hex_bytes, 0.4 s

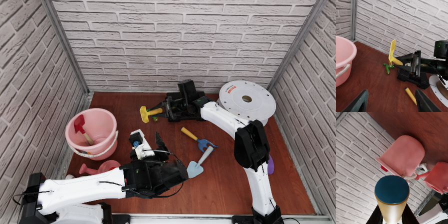R -50 669 539, -93 36 -1, 25 63 -73, 22. L -60 583 346, -17 18 97, 91 -35 22, 66. Camera 885, 1 78 63, 100 -2 0

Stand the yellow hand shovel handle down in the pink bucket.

800800800800800800FFF80D80B7FE80C7F87EC42B
